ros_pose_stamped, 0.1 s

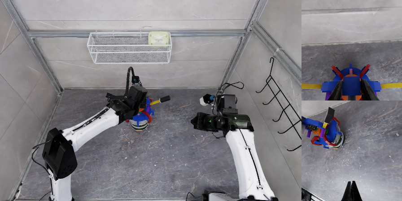R 299 -251 249, 52 42 -74, 8 -89 -45, 0. L 467 5 241, 86 -7 -50, -8 -100 0, 28. Camera -120 -51 885, 65 -1 -76, -2 -100 0
right_pose: {position: {x: 0.2985, y: -0.2509, z: 0.2493}, orientation: {x: -0.933, y: 0.025, z: -0.273, w: 0.234}}
right_gripper: {position: 0.0000}
left_pose: {position: {x: 0.4672, y: 0.0052, z: 0.2409}, orientation: {x: 0.866, y: -0.033, z: 0.498, w: 0.019}}
left_gripper: {position: 0.0278}

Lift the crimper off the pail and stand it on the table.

right_pose: {position: {x: 0.2985, y: -0.2509, z: 0.2492}, orientation: {x: -0.933, y: 0.024, z: -0.273, w: 0.234}}
left_pose: {position: {x: 0.4612, y: 0.0066, z: 0.2670}, orientation: {x: 0.868, y: -0.035, z: 0.494, w: 0.018}}
left_gripper: {position: 0.0167}
